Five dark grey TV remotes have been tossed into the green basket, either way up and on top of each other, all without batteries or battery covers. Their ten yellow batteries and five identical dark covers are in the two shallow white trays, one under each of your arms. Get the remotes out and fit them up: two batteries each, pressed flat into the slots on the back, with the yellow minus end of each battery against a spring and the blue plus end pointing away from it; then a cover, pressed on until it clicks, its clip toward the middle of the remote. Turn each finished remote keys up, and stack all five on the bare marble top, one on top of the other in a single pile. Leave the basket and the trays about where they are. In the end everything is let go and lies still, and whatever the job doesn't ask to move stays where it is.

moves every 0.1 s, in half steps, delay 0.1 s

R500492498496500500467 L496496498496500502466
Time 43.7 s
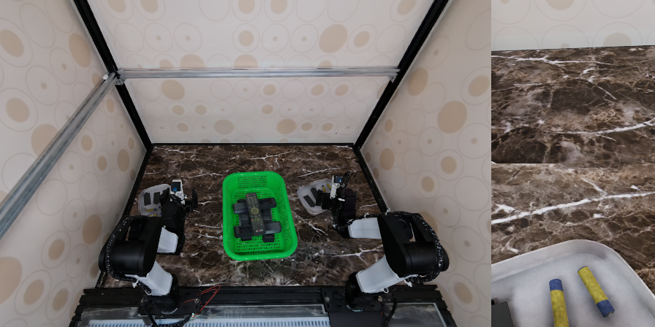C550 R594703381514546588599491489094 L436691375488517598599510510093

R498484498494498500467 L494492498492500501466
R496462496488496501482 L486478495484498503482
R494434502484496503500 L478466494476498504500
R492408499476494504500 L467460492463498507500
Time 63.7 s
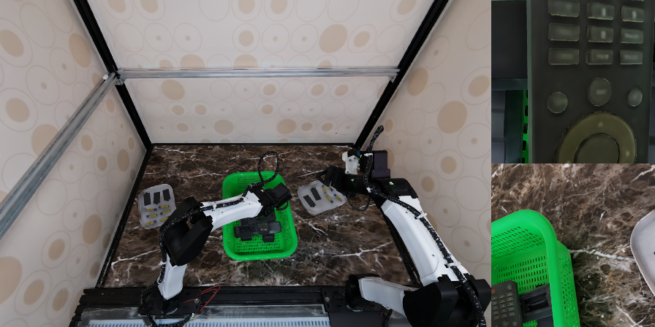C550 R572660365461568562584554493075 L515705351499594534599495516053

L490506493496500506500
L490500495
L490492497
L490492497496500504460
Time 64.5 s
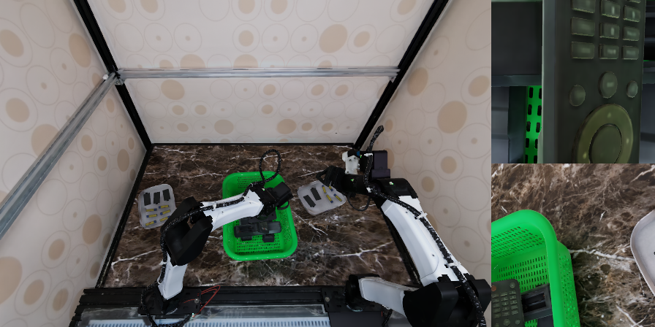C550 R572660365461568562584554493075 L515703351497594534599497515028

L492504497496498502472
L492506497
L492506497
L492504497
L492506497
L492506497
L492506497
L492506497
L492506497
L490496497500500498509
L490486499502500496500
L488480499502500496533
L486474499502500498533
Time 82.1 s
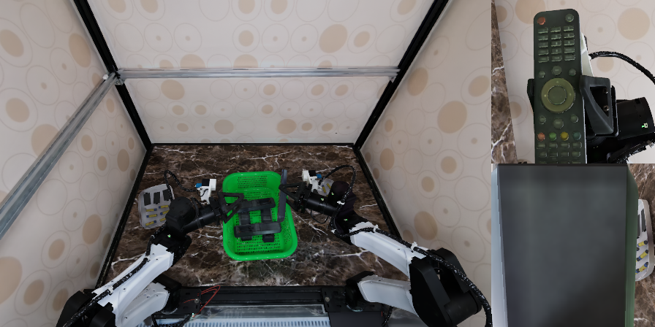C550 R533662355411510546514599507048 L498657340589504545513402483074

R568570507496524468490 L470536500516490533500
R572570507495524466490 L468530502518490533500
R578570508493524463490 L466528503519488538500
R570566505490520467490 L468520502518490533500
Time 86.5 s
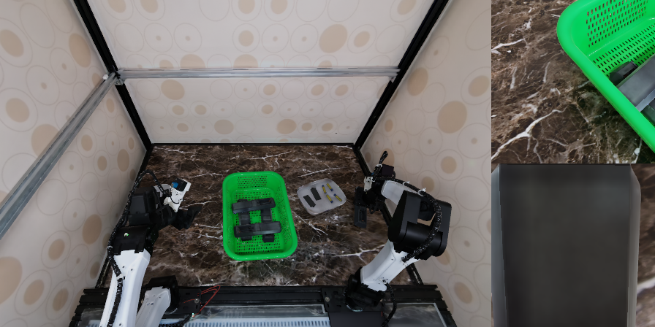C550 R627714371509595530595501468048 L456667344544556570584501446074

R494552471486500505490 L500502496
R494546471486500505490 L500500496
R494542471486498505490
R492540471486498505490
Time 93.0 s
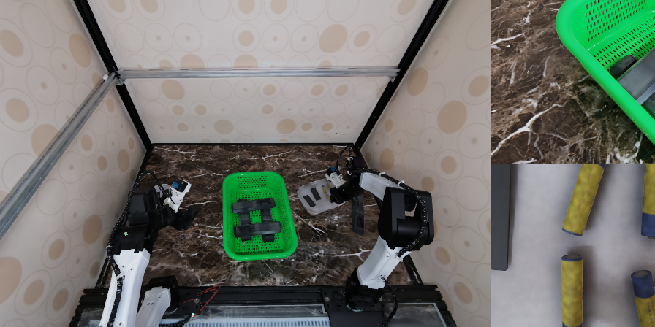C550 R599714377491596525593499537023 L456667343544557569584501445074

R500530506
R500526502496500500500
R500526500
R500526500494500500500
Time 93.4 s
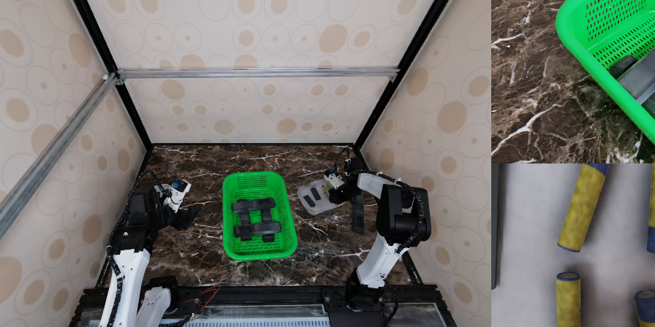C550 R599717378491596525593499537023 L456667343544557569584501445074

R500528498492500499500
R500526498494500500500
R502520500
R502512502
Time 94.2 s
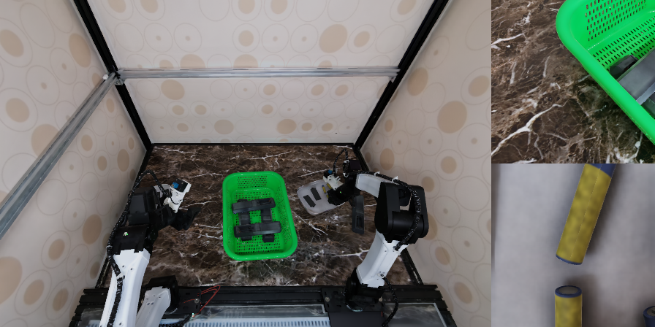C550 R599719378490597524593500538023 L456667343544557569584501445074

R500510496
R502506496
hold
R502504498
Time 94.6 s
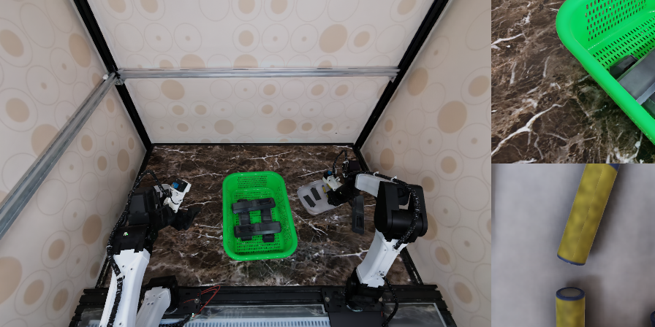C550 R599721378490597523593500538023 L456667343544557569584501445074

R502506498496500500500
R502506498
R502506498
R502504498
R502504498
R502504498
R502504498
R502504498
R502504498
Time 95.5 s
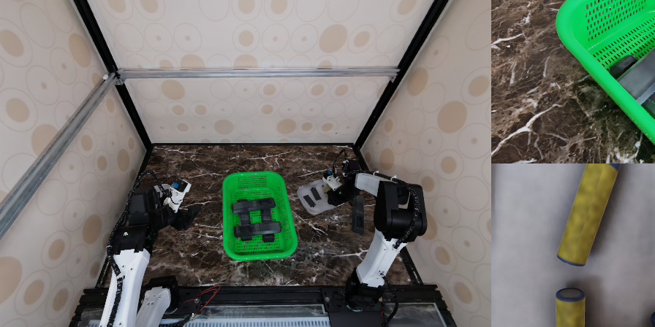C550 R599721378490597522593501538023 L456667343544557569584501445074

R500504498
R500504498500500500478
R502504498500500500478
R500504496498500500492
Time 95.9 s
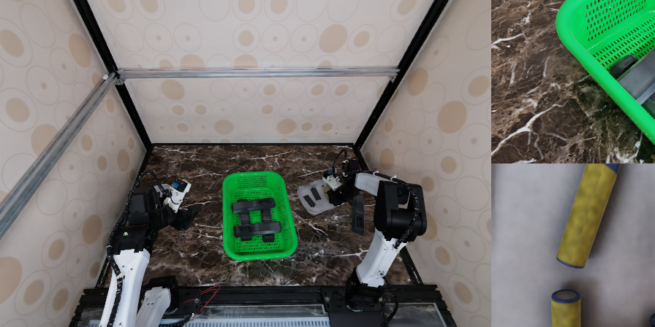C550 R599721378490597522593501538009 L456667343544557569584501445074

R500504496498502500492
R500504496500502500492
R502504496
R500504496
R500504496
R500504496
R500504496
R500504496
R500504496
R500504496
R500492496
R500480496
R500474496
R500468496
R502452496
R502436496
R511424491500510500492
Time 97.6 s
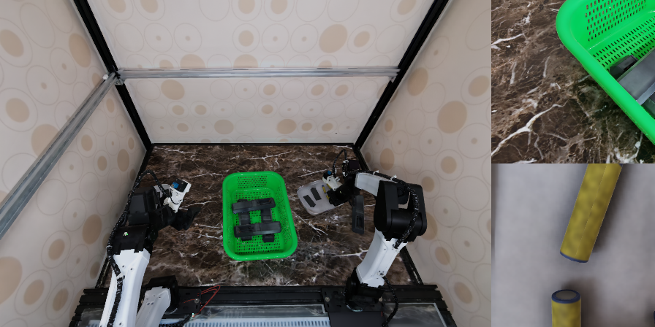C550 R599720376490598518592503538009 L456667343544557569584501445074

R517412487500516498492
R530412474498528498492
R539416461494538498492
R550430446488546497492
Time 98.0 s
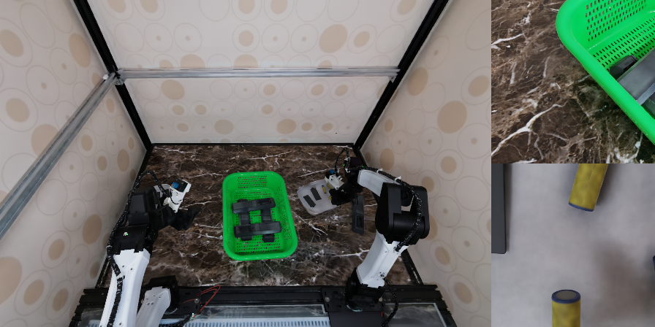C550 R601714372491599514595504530010 L456667343544557569584501445074

R553438440486552497492
R551440436484552497492
R551440436484554497492
R549442431484554495492
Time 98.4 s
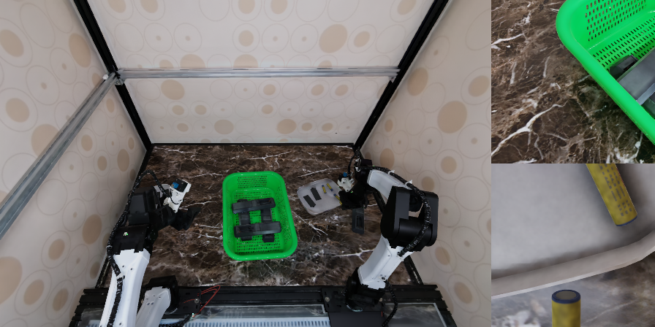C550 R608711362494600503600506506010 L456667343544557569584501445074

R547444435484550495492
R533446454492538493492
R529454460494534494492
R526458468496530494492
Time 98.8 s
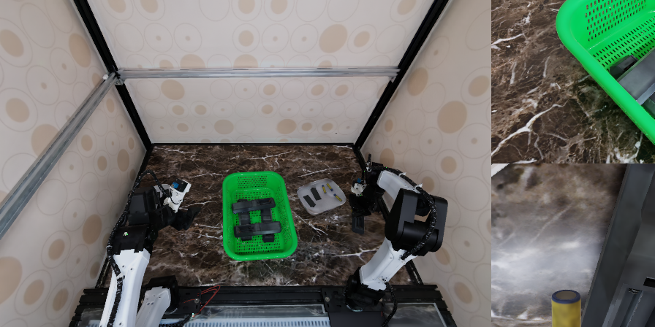C550 R614709353495600493599504485010 L456667343544557569584501445074

R528462468496528494492
R522466476498522494492
R515472481500516494492
R513478485502514494492
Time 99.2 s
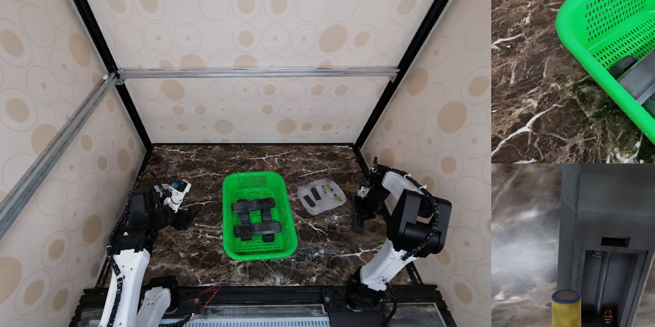C550 R617708350494599489597503475010 L456667343544557569584501445074

R513482485502512496492
R513486483502512496492
R511488489502510494492
R508492495504508494492
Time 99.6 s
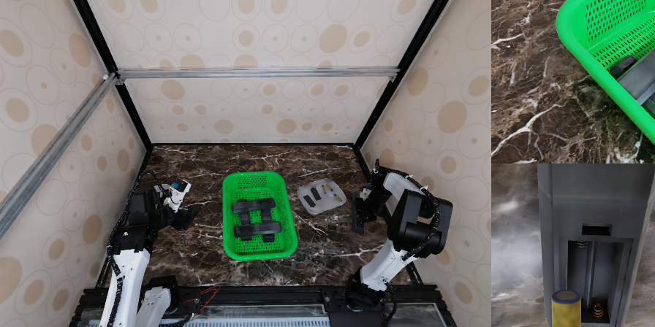C550 R617709347494599487596502471010 L456667343544557569584501445074

R508490499506506494492
R508488501506504494492
R508484503506504494492
R508482503506504494492
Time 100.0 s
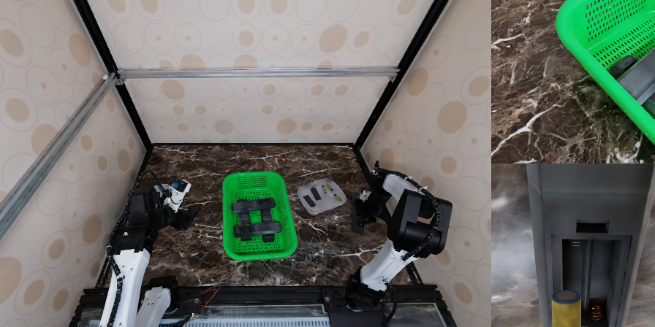C550 R618711347494599487596502470010 L456667343544557569584501445074

R508482503506504496492
R506482500506504496492
R506482500506504496492
R504482500506504496492
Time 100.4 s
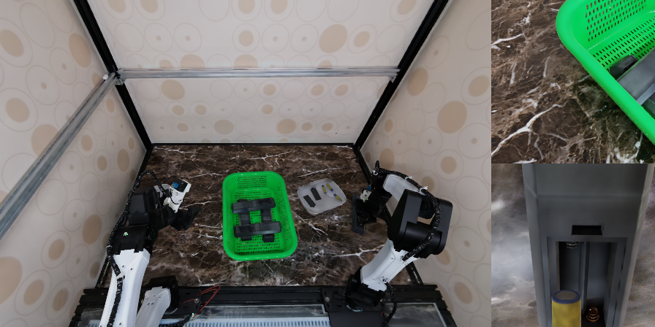C550 R618710347495599488595501469010 L456667343544557569584501445074

R504488502
R502494500
hold
hold
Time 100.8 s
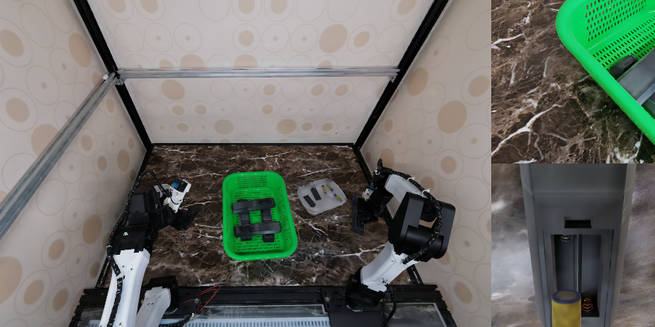C550 R619708347496600491595501468010 L456667343544557569584501445074

hold
R500504500
R502508500498498502492
R502510500
R504514502
R502520502496496502492
R500524502494496502492
R500532502492496503492
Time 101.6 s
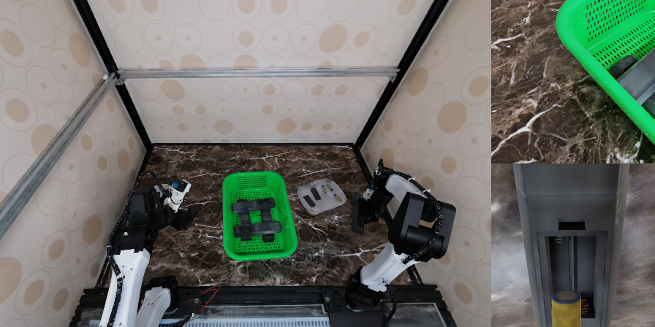C550 R619709347496600491595501468010 L456667343544557569584501445074

R500534502492496503492
R498534502492496503492
R500526502494496504492
R500524506
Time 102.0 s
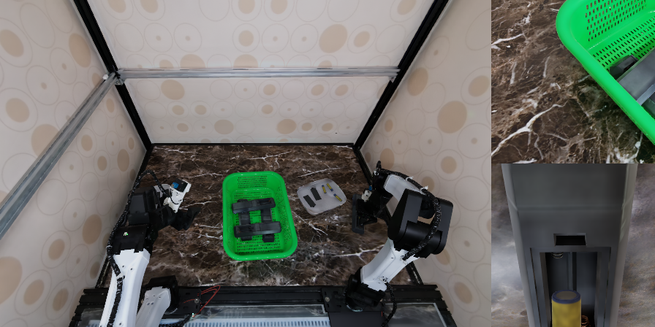C550 R619712347495599488595501468010 L456667343544557569584501445074

R499524510
R501522512500496500492
R501518516
R501514514
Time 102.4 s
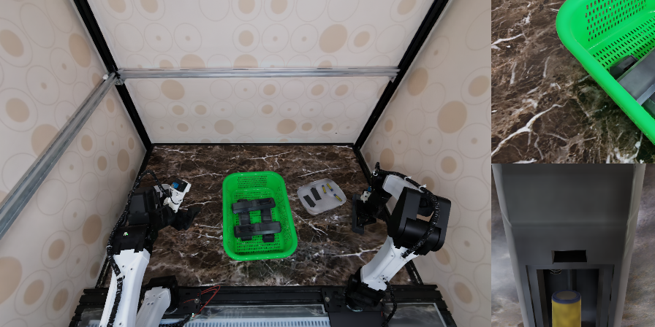C550 R619713348495599488595501468010 L456667343544557569584501445074

R499512508
R498512506
R498512506
R498512506
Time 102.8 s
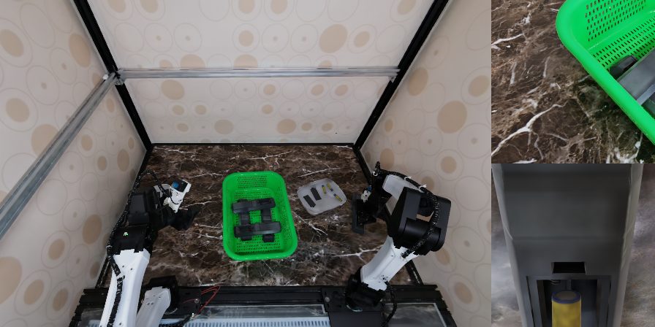C550 R620714349496599488595500468010 L456667343544557569584501445074

R500510504
R500504504
R500502506
R500502504
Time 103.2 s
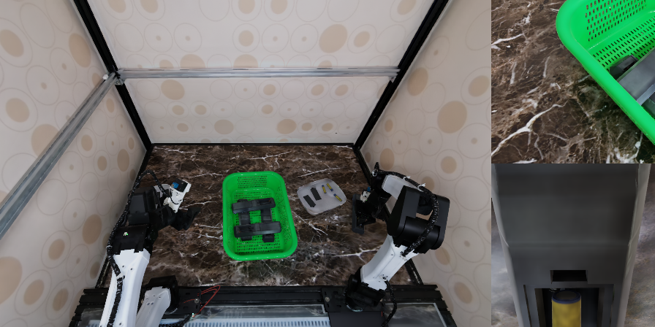C550 R620715348495599487595501468010 L456667343544557569584501445074

R500502504
R500502504
R500502504
R500502504
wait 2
R498498500
R496494498500496502492
R494496500
R492498499
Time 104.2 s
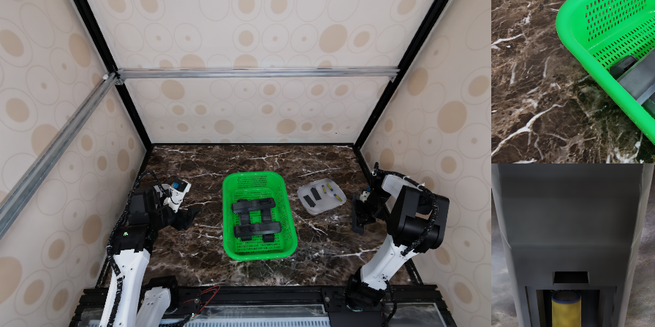C550 R620715349495599487595500469009 L456667343544557569584501445074

R494502504
R496504506
R498502502
hold
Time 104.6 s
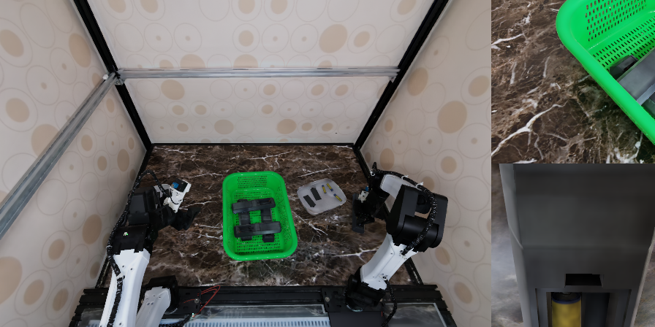C550 R619715349496599486596500471010 L456667343544557569584501445074

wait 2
R498498500502500500514
R498498500502500500508
R498498500500500500505
R496498494
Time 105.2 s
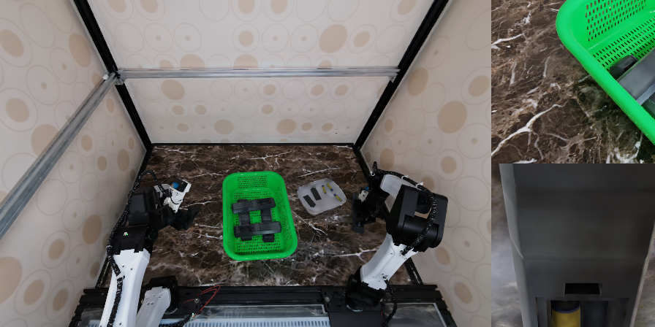C550 R620716350496599488596500471017 L456667343544557569584501445074

R497498492
R496498494
R496498494
R497482492
R499468492
R498468496510500497500
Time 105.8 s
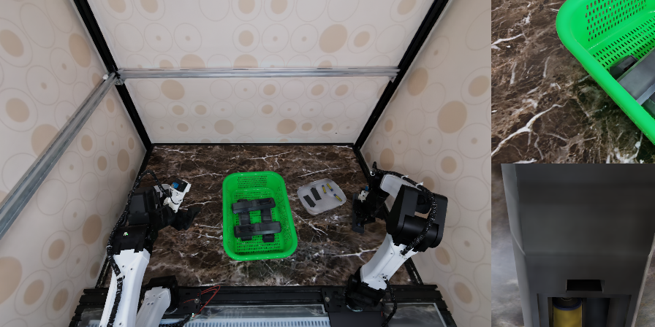C550 R619715349495599486596500471016 L456667343544557569584501445074

R502468502527502492500
R502472504541502487500
R504478506547502485500
R509484519551502484500
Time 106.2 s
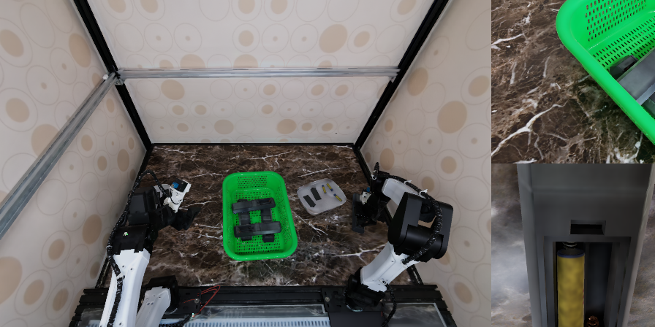C550 R618712346499600497596500471016 L456667343544557569584501445074

R510486527553502484500
R512484531555502484500
R514480533557502482500
R515484535545502487500
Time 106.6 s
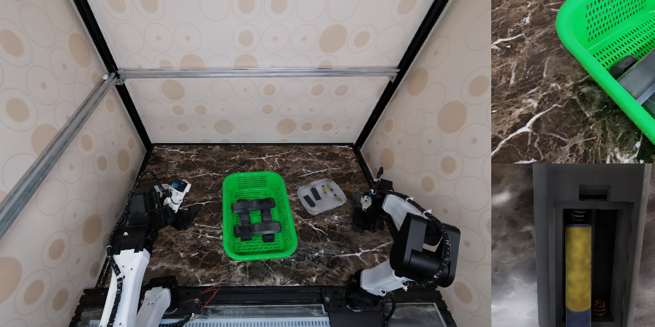C550 R616713344505598517596500471016 L456667343544557569584501445074

R517488535531502490500
R517496535518502495492
R516506527510502497492
R513514519506502498500
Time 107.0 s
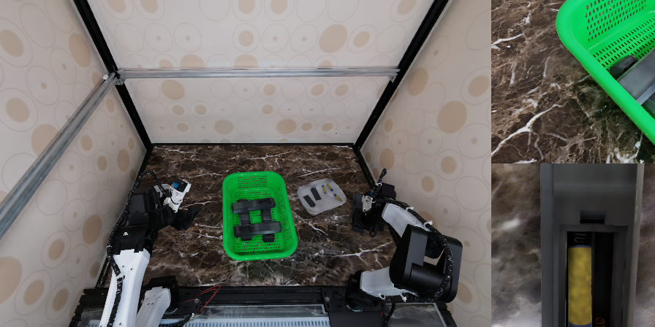C550 R617712347508596525596500471007 L456667343544557569584501445074

R511516515504502500500
R511510515
R511510513
R507518509500502502500
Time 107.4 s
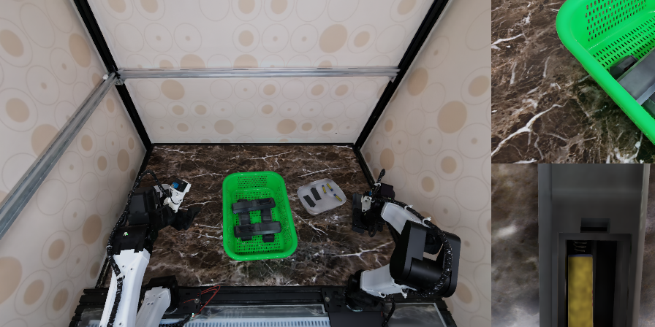C550 R617714347508597524596500471007 L456667343544557569584501445074

R506526502496502504500
R506532500494502504500
R506526500494502504500
R506530502494502504500
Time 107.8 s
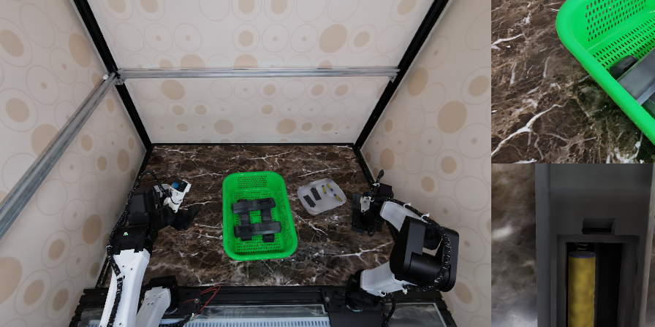C550 R617716347506597522596500471007 L456667343544557569584501445074

R506534502494502504500
R507530509500502502500
R509528513504502500500
R511526517
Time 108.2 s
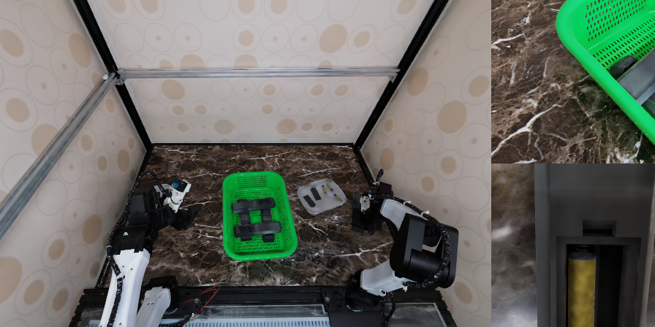C550 R617716347506598519596500471007 L456667343544557569584501445074

R512524523508502499500
R514522527510502497500
R514522527512502497500
R514522527510502497500
R512522523510502497500
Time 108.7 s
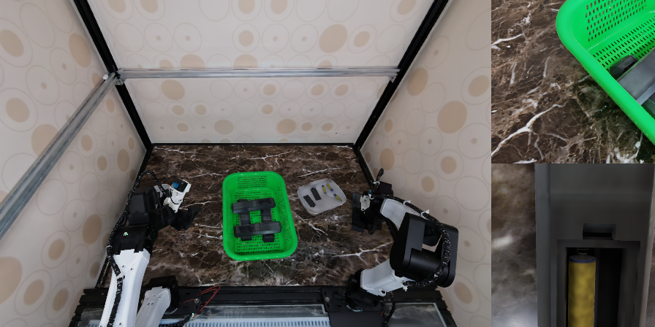C550 R618716349506597521596501471007 L456667343544557569584501445074

R513522519508502499500
R511522517506502498500
R511522513
R509522513
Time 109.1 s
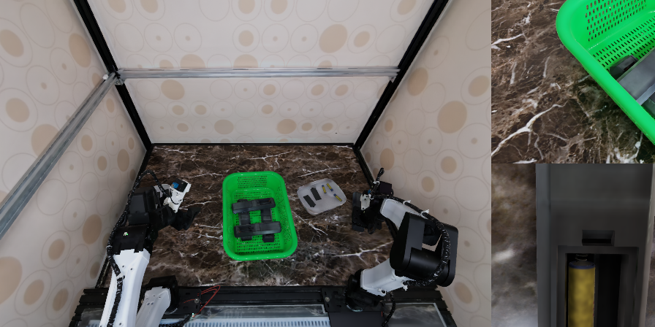C550 R618716350506597523596501471007 L456667343544557569584501445074

R509522511
R509522511
R509522511
R509522511
R507510509506502498500
R506500506506502498500
R502488502508502497500
R500478500508502497500
R500474500508502497500
R504470502508504497500
R503462508506502498500
R501454514
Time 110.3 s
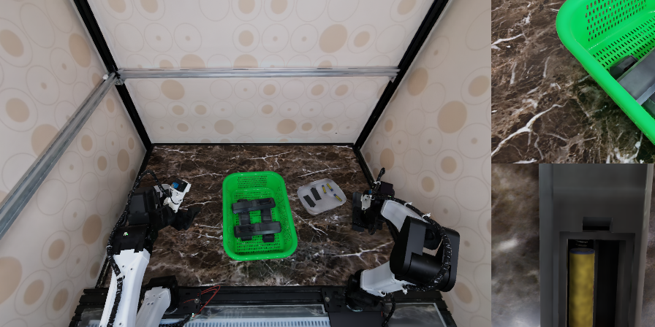C550 R617714348506597523596501471007 L456667343544557569584501445074

R491442541502496498500
R481436565500492498500
R472446580496488500516
R470468576488488501516
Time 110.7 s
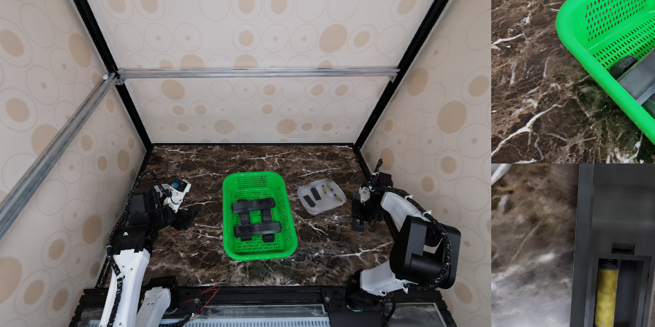C550 R614705357504597523597501477013 L456667343544557569584501445074

R469484566484490503509
R469484566484490501500
R469482570484490501500
R467480572484488499500
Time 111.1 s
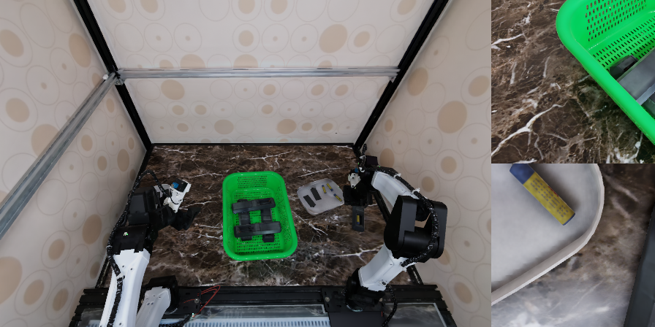C550 R607704369500599515599502487022 L456667343544557569584501445074

R481486547488492499500
R479488543486492499500
R479486547484492499500
R471484568484486499500
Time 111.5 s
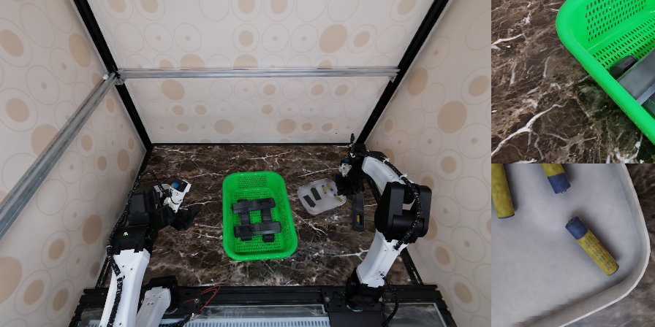C550 R603702379499600508600502493022 L456667343544557569584501445074

R476490548488490497500
R479494535486490497500
R484498527484490497500
R483498539486490497500
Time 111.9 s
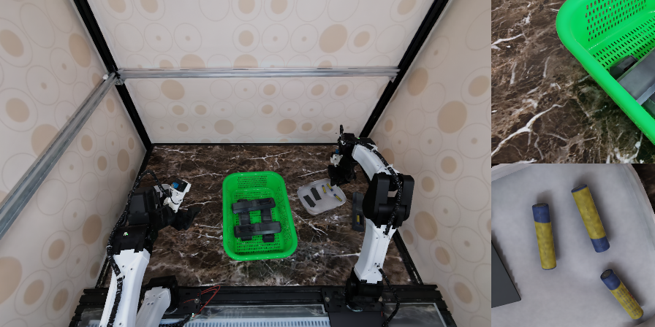C550 R598700389498600503600502499022 L456667343544557569584501445074

R483500535488490497500
R491500511488492497500
R496502506490494497500
R498504506490496497500
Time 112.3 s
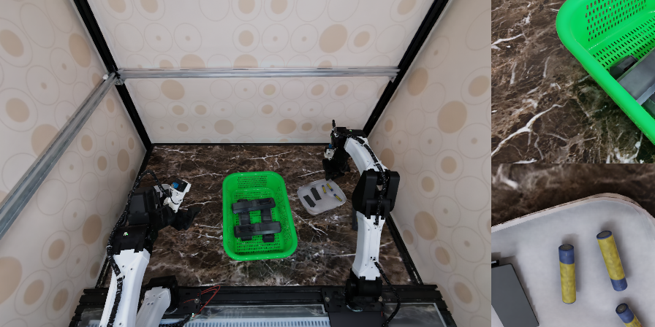C550 R595701395498600499600502504022 L456667343544557569584501445074

R497508514492496497500
R497510516494494498500
R497510510494494498500
R500506506496496498500
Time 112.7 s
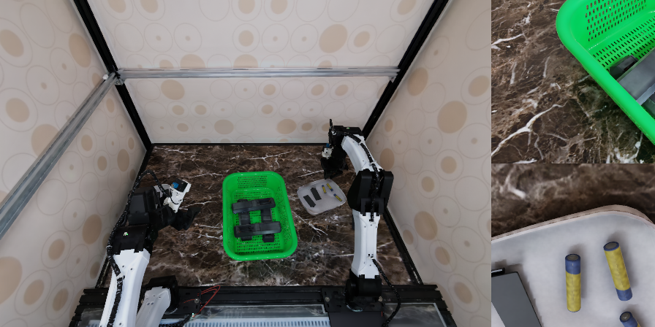C550 R594702397498600496600502506022 L456667343544557569584501445074

R502508504
R502514502
R504514504
R504514504
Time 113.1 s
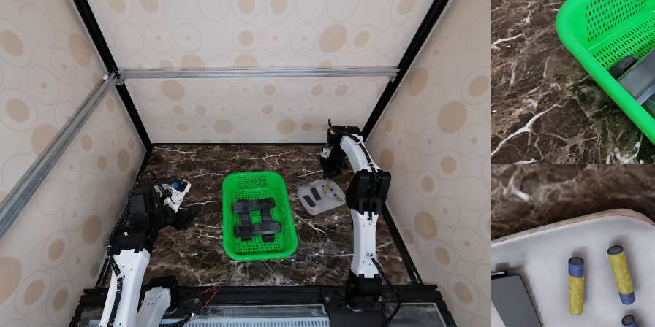C550 R594702398498600496600502506022 L456667343544557569584501445074

R504514504
R504514504
R504514504
R504514504
R504512504
R502510502
R502504502
hold
